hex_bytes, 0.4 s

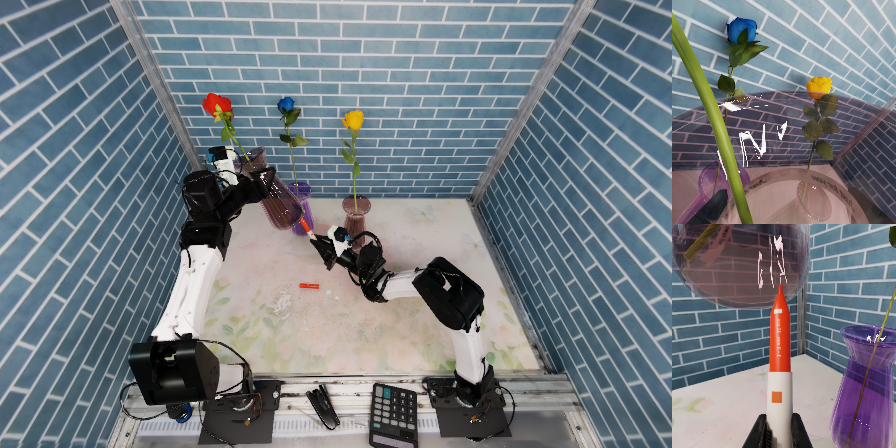R -53 686 507, -85 -15 51, 51 1 86, 14. L -186 471 561, 47 4 88, 77 -50 -39, 70. Camera 888, 1 77 64, 100 -1 0

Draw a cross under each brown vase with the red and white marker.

84578F80C800800800FFF8017FB80380080680AB0D
